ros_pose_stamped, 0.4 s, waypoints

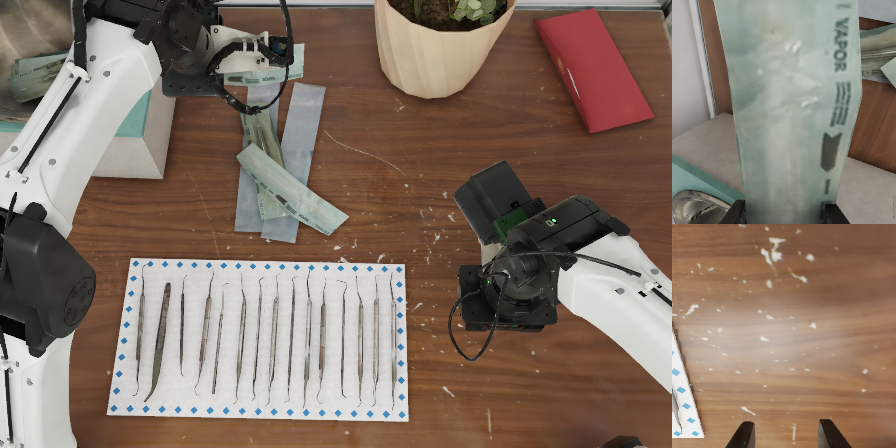R 205 -198 88, -1 1 -100, -3 -100 0, 35. L 510 153 177, 47 1 -88, -88 0 -47, 41. Camera -2 -1 850, 40 -1 -92, -1 -100 1
right_pose: {position: {x: 0.2049, y: -0.1984, z: 0.0877}, orientation: {x: -1.000, y: 0.014, z: 0.005, w: 0.002}}
right_gripper: {position: 0.0355}
left_pose: {position: {x: 0.5096, y: 0.1531, z: 0.1767}, orientation: {x: -0.689, y: 0.684, z: -0.166, w: 0.175}}
left_gripper: {position: 0.0406}

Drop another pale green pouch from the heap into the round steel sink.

right_pose: {position: {x: 0.2049, y: -0.1985, z: 0.0880}, orientation: {x: -1.000, y: 0.014, z: 0.005, w: 0.002}}
right_gripper: {position: 0.0356}
left_pose: {position: {x: 0.5707, y: 0.2644, z: 0.1956}, orientation: {x: -0.656, y: 0.674, z: -0.308, w: 0.142}}
left_gripper: {position: 0.0000}
